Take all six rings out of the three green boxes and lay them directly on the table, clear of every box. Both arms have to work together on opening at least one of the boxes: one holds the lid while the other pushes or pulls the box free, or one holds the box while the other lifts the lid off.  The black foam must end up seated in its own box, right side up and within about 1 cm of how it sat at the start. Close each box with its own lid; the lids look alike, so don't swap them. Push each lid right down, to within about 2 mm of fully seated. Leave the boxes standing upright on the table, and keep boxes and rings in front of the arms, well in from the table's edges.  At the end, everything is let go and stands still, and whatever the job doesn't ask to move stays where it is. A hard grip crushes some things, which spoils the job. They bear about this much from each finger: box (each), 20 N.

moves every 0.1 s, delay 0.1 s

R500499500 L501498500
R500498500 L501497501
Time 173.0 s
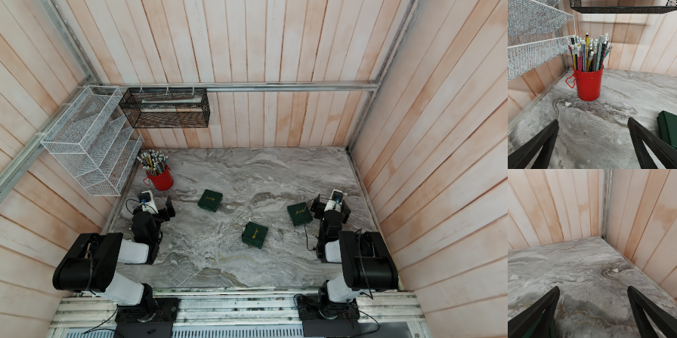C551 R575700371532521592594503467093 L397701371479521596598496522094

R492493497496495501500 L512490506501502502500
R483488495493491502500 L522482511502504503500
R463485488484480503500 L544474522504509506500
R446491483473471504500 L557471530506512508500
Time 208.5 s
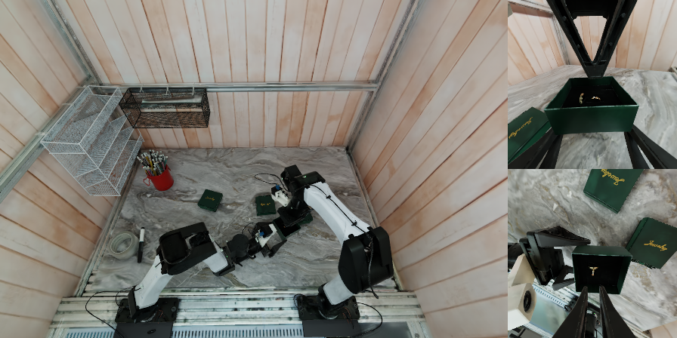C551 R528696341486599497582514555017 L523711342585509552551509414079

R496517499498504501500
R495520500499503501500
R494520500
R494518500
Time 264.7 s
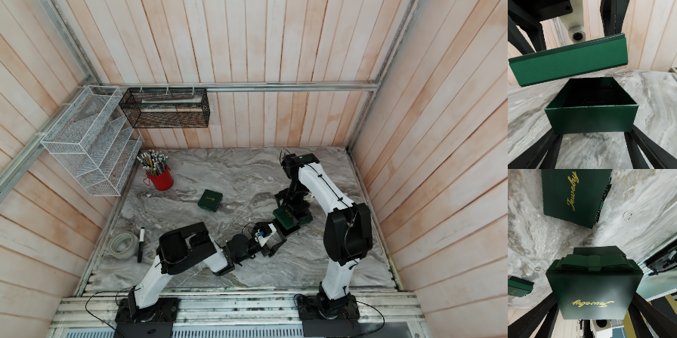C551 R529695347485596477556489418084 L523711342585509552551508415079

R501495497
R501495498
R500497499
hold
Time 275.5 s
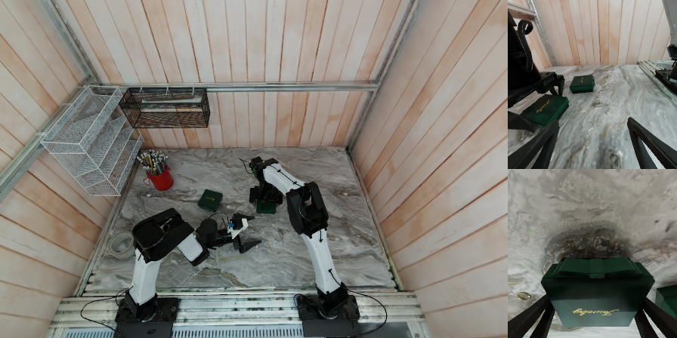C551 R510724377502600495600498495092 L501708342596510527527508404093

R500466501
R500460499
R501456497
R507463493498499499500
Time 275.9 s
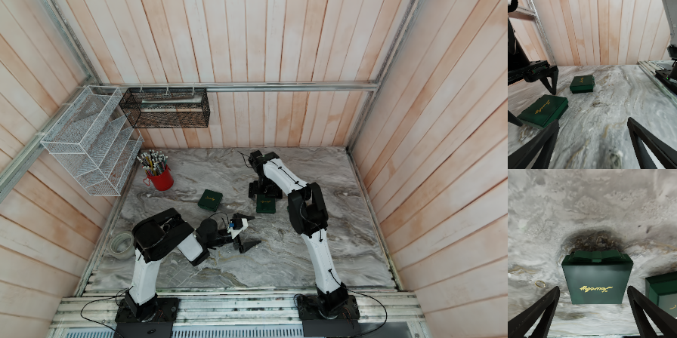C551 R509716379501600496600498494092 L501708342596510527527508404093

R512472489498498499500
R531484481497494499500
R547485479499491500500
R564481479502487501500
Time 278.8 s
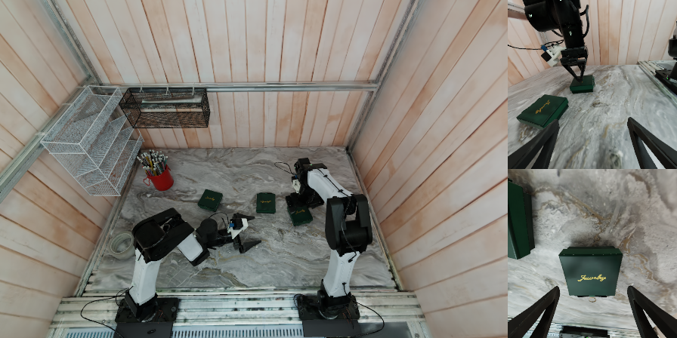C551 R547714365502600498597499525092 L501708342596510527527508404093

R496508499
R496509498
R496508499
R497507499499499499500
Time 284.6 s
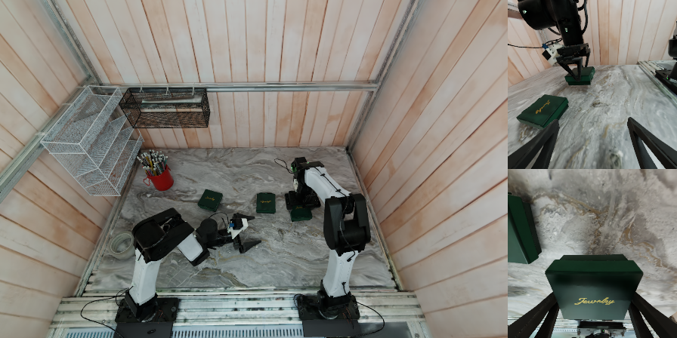C551 R543711363502600494600498502084 L501708342596510527527508404093

R473478475498563506500 L503500500
R474484475498565507500 L510500503
R474488475499566508500 L517500504
R473488479501565508500 L520502505
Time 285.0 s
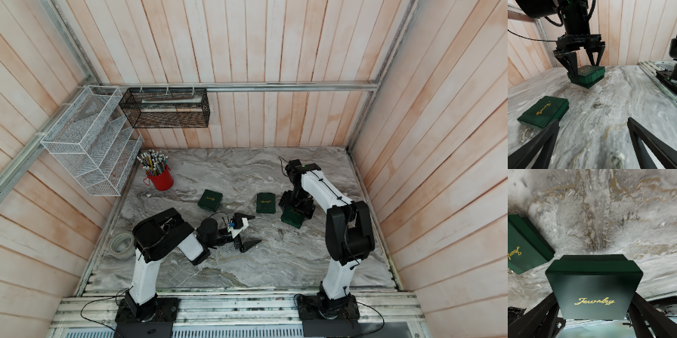C551 R536707354495600491586499448084 L502707344596509528527509404093

R473487483503564508500 L520505502
R477487490504554507500 L514508498497500503500
R481488495505544506500 L508510497497500503500
R488491501504529505500 L504510497497500503500
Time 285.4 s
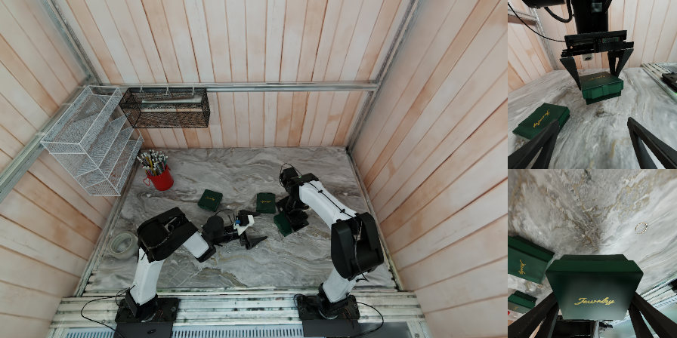C551 R529707347488599496546502411084 L507707346596508528528510404093

R492493503504518504500 L503509497498501502500
R496493504504511503500 L503507497
R497493502504506502500 L503505497
R497492501503504502500 L503503497
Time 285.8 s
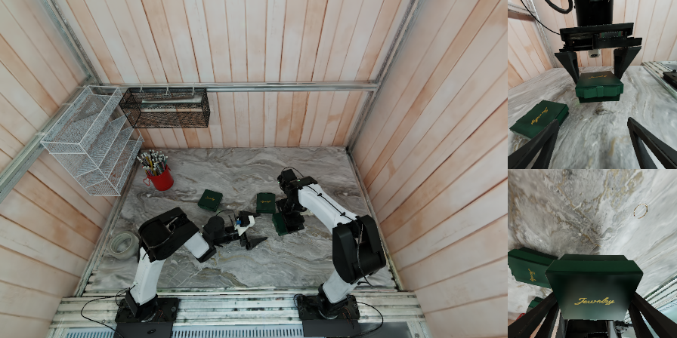C551 R528708347486599499529503404084 L507708346595509529528509404093

R497491501503502502500 L503502497
R497490501503502502500 L503503497
R497490501503501502500 L503503497
R497490501503501502500 L502503497
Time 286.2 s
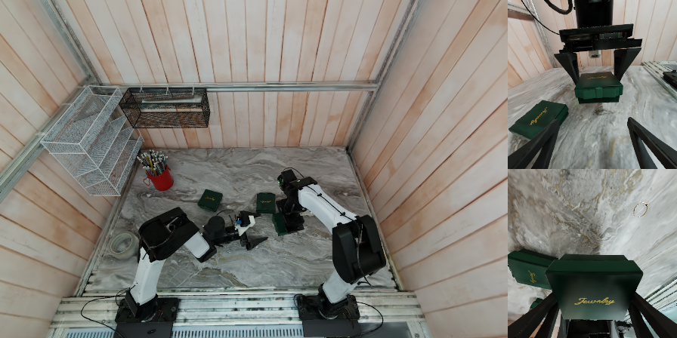C551 R528708347486599499528503404084 L508709346595509528527509404093

R497490501503501502500 L501502498
R497491501503501502500
R498493501
R499496501
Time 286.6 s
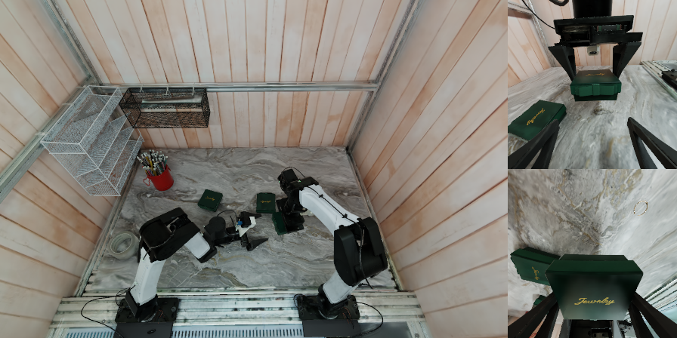C551 R527706347485599501527505404084 L508709345596510528527509404093

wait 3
L502500500
L505500501
L516501502
L525502505499499500500
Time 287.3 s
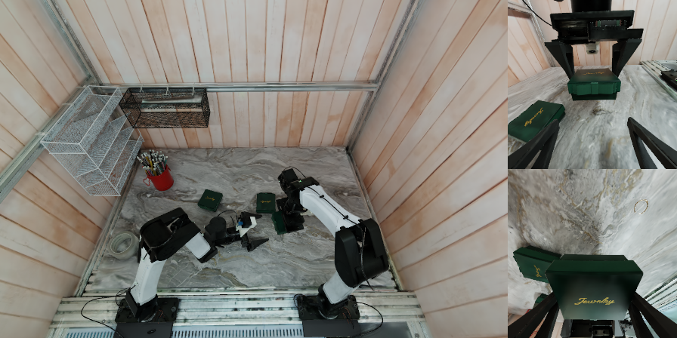C551 R527706347484599502526506404084 L509709345596510527526509404093

L527503506
L524505507
L518505508498498501500
L516505509498498501500
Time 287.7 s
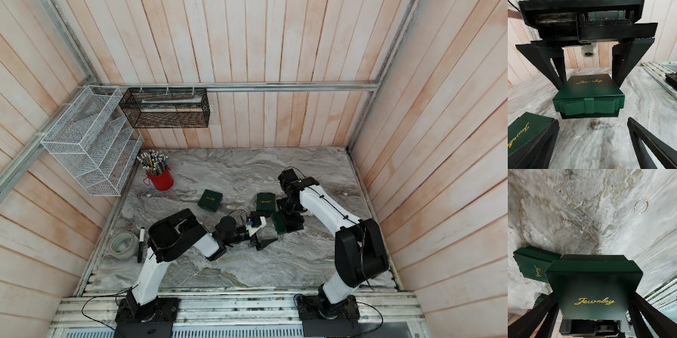C551 R527706347484599502526506404084 L518710345596509526525509404093

L512504507
L509503506
L505502504
L503501503
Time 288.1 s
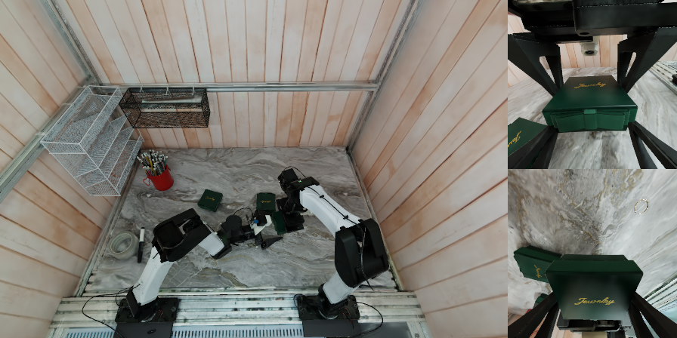C551 R527705348484599502526506404084 L522711347596510527526509404093

L501500503
L501500502
L501500502
L501499502
L500499502499499500495
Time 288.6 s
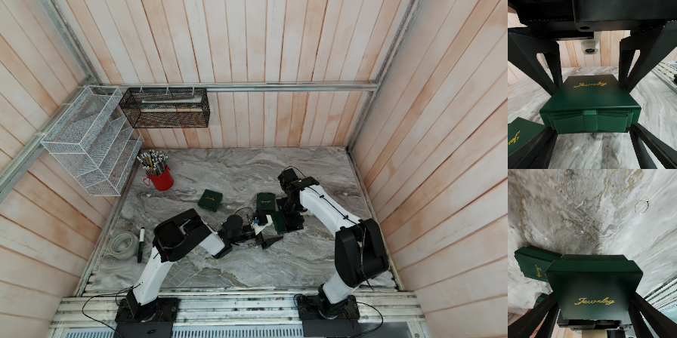C551 R527705348484599502526506404084 L523711348596511527526509404093

L500499501499499500495
L500499500500500500494
L500498500500500500494
L500498500500500500494
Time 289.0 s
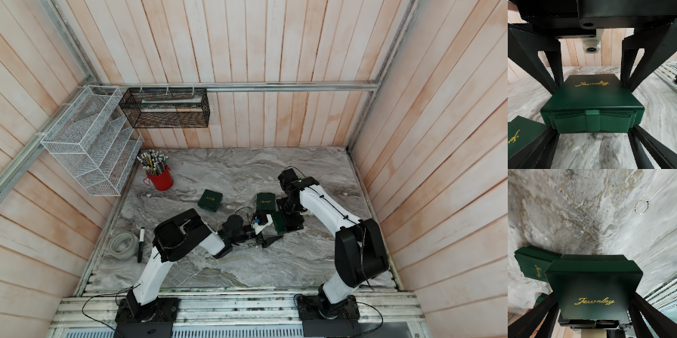C551 R527705348484599502526506404084 L523712348595512528527508404086

L500498500500500499494
L500497500501500499494
L500497500501500499494
L500497500
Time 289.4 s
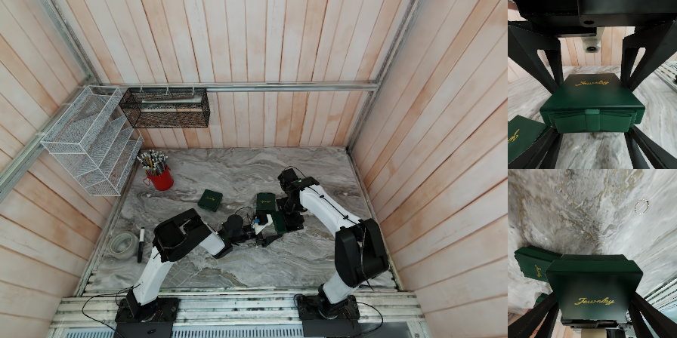C551 R527705348484599502526506404084 L523712348595512528527507404079

L500497500
L500497500
L500497500501500499507
L500497500
L500497500
L500497500
L500498500
hold
R500500500
R500499501
R500494501
R501489500
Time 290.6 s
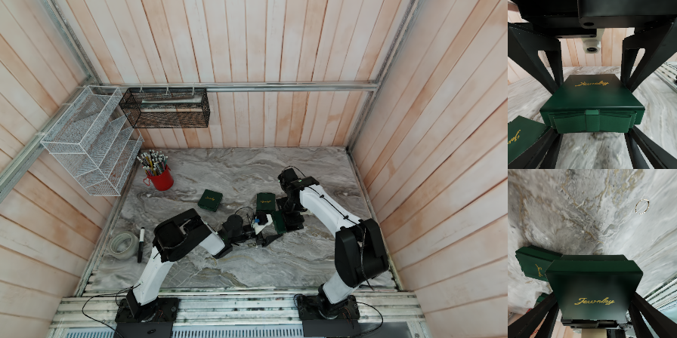C551 R527705348484599502526507404084 L523711348595511528528508404079

R503483499
R504479498 L500503499
R503478497 L500503499
R504478496 L500503498
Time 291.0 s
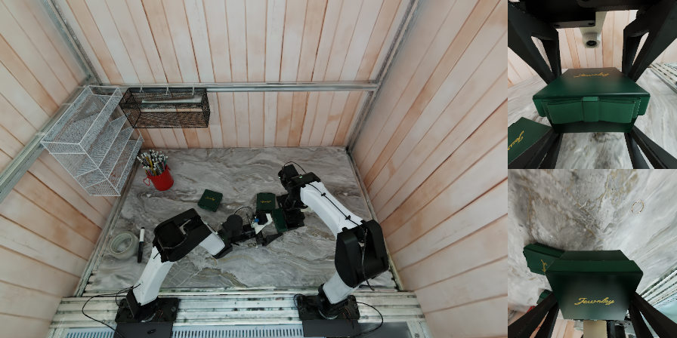C551 R527700348485599502526506404084 L523710349595510529528508405079

R505484496 L500504498
R506490494499498499500 L500504498
R514496500498491498500 L500504498
R520498508498483497500 L500503499
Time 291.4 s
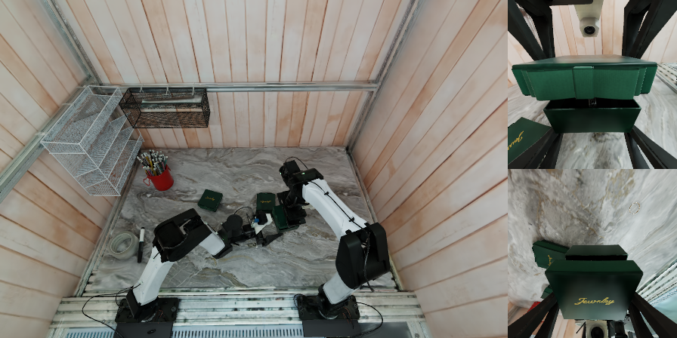C551 R528695348484599503527507404084 L523711348595510529528508404079

R533499521498471494500 L500503499
R541505528496460492500
R547507531496451490500
R551507530497446489500
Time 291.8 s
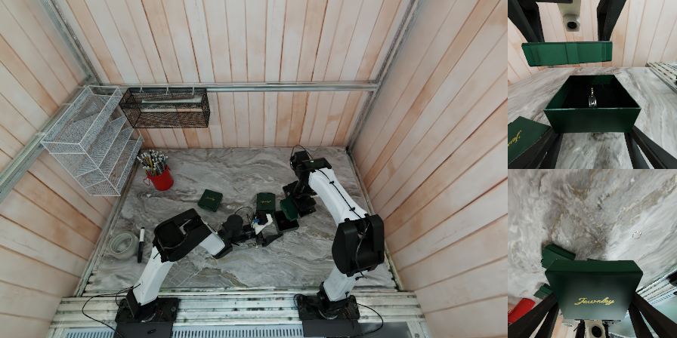C551 R537693358487599501549507413084 L523711348595511528528508404079

R548506526498447489500
R545506524498449489500
R533518515498460491500
R523529508497471493500
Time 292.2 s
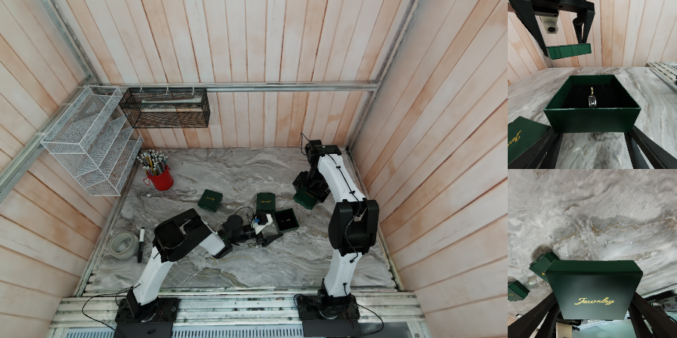C551 R551694369496600499582503443084 L523711348595511528528508404079

R513547500496482495500
R507562500497489497500
R505569501498494498500
R504567505500496498500
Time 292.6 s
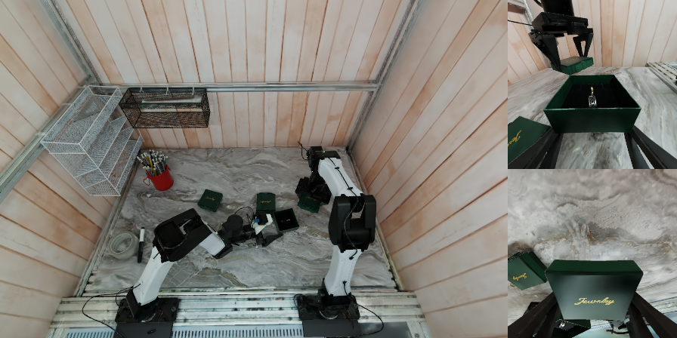C551 R554706369499600495591499459084 L523711348595511528528508404079

R505556508502498498500
R504548508503499498500
R504536506503499499500
R504529503
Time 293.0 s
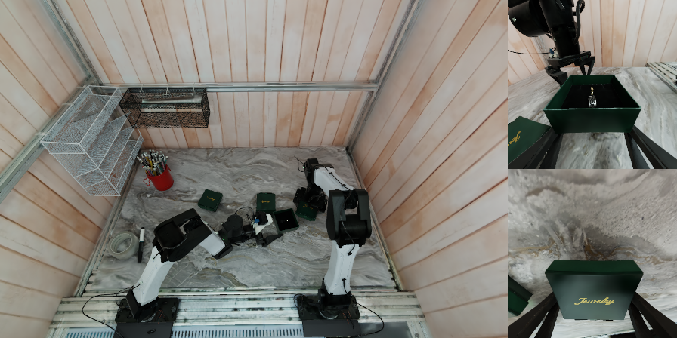C551 R554721369500600495592498461084 L523711348595511528528508404079

R504520501
R505516498
R505514495498500498510
R505513493497500498510
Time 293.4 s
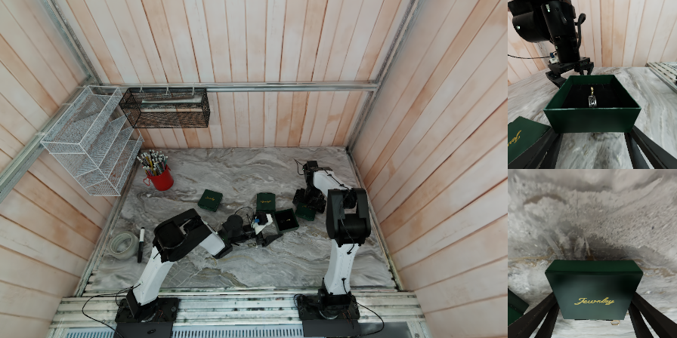C551 R554724371499600499592500461085 L523711348595511528528508404079

R504513493496500498506
R504513492496500499500
R504512492496500499500
R504511493497500499500
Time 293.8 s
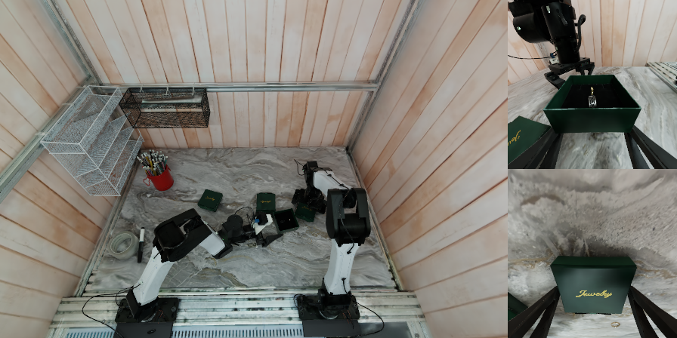C551 R554726371500600498592500461092 L523711348595511528528508404079

R503507496
R502503498
hold
hold
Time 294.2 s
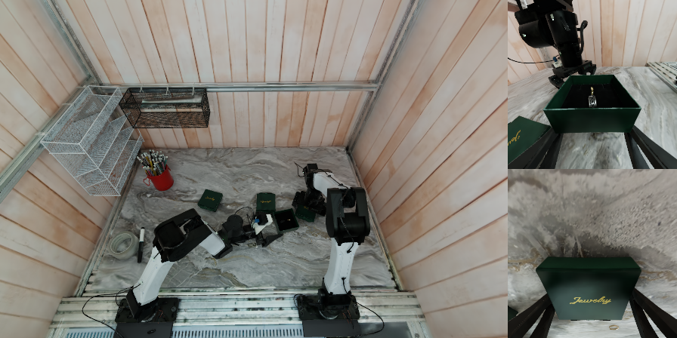C551 R555728369500600496592498461092 L523711348595511528528508404079

R500499501
R500497502
R500487502
R500477502
R496457498500504500495
R491439495501508501495
R478422483502520503494
